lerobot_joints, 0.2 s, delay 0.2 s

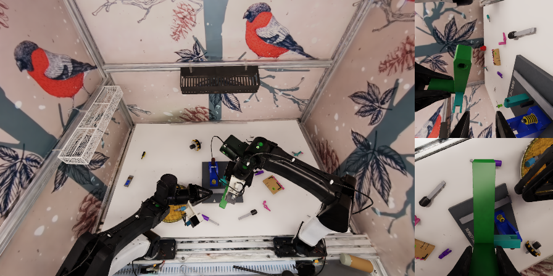R joints 51 95 94 -77 -6 -106, 199 -31 214, 4 22 -97, 38 90 22, 24. L joints -30 57 15 20 49 111, 174 63 162, 16 -95 -25, 2 26 -97, 28. Camera -119 63 883, 64 0 -77, -2 -100 -1
{"right_j1.pos": 51.4, "right_j2.pos": 94.9, "right_j3.pos": 94.0, "right_j4.pos": -77.2, "right_j5.pos": -5.7, "right_j6.pos": -105.8, "right_grip.pos": 27, "left_j1.pos": -29.7, "left_j2.pos": 57.3, "left_j3.pos": 14.7, "left_j4.pos": 20.5, "left_j5.pos": 48.9, "left_j6.pos": 111.3, "left_grip.pos": 32}

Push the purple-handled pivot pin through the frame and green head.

{"right_j1.pos": 51.4, "right_j2.pos": 94.9, "right_j3.pos": 94.0, "right_j4.pos": -77.2, "right_j5.pos": -5.7, "right_j6.pos": -105.8, "right_grip.pos": 0, "left_j1.pos": -26.0, "left_j2.pos": 58.9, "left_j3.pos": 21.3, "left_j4.pos": -5.6, "left_j5.pos": 48.1, "left_j6.pos": 108.9, "left_grip.pos": 32}
